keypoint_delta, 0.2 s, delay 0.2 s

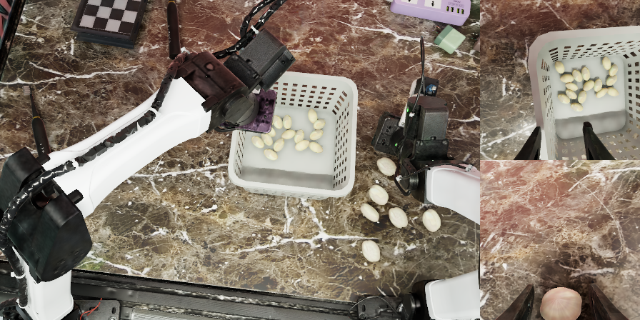R 299 862 371, 7 73 68, 96 12 -23, 54. L 11 741 342, 16 94 32, 97 -10 -21, 40. Camera 883, -1 94 33, 100 1 0

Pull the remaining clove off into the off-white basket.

R500500500496499501504501499 L481488492496504492486505483
